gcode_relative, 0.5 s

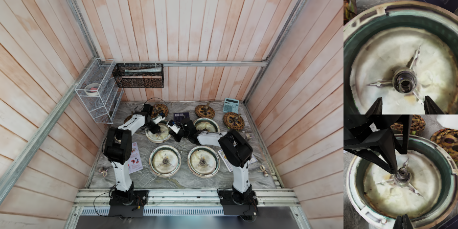R 381 70 80, 39 75 -53, 89 -46 0, 0. L 421 169 69, 25 -31 -92, -76 -65 1, 45. Camera -138 49 907, 64 1 -77, 0 -100 -2

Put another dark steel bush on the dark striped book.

T1 G91 G1 X-0.6 Y-0.5 Z-6.9
T2 G91 G1 X1.9 Y-1.3 Z-12.8 A0.0 B-0.1 C0.0 S45.8
